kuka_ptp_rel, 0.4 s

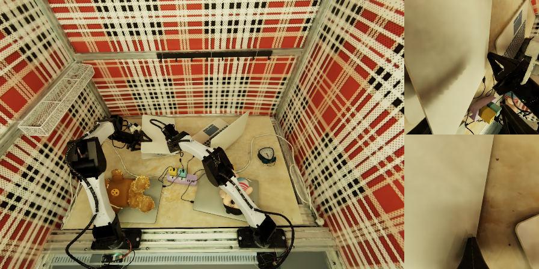R joints 43 152 134 -41 15 16, 487 93 28, 53 15 -84, 37 -93 6, 0. L joints 8 126 101 -61 47 -4, 447 249 102, 13 -72 -68, 12 -67 73, 69. Camera -130 -71 870, 64 1 -77, -1 -100 -2

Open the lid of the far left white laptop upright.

R: PTP_REL {A1 -0.18, A2 -0.25, A3 0.34, A4 -0.17, A5 0.23, A6 0.02}
L: PTP_REL {A1 0.45, A2 4.49, A3 4.07, A4 0.73, A5 -0.59, A6 0.46}
L: GRIP(67.7)
